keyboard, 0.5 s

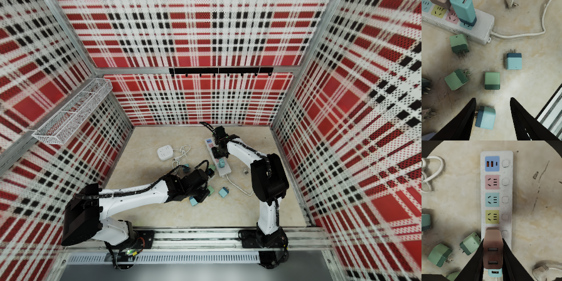R 44 705 475, -14 92 36, 94 1 34, 26. L -38 702 256, 40 86 31, 67 -4 -74, 58. Camera 796, 0 77 64, 100 1 0

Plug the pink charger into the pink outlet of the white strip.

R> d2 s2 x26 L> r1
